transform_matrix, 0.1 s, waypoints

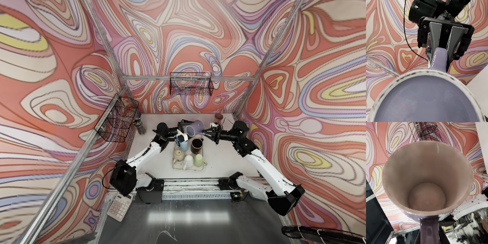R 214 -58 399, 21 98 -6, -35 2 -94, 13. L 248 0 388, 7 -98 16, -51 -18 -84, 84. Camera -121 71 903, 63 -1 -77, -1 -100 1
right matrix: 0.914 -0.348 0.208 0.214 -0.214 0.021 0.977 -0.058 -0.345 -0.937 -0.055 0.399; gripper: 0.013
left matrix: -0.858 -0.508 0.074 0.248 0.021 -0.178 -0.984 0.000 0.513 -0.843 0.164 0.388; gripper: 0.084

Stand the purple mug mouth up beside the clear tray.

right matrix: 0.914 -0.348 0.208 0.212 -0.214 0.021 0.977 -0.058 -0.345 -0.937 -0.055 0.401; gripper: 0.001
left matrix: -0.858 -0.508 0.073 0.248 0.021 -0.177 -0.984 0.000 0.513 -0.843 0.163 0.388; gripper: 0.092
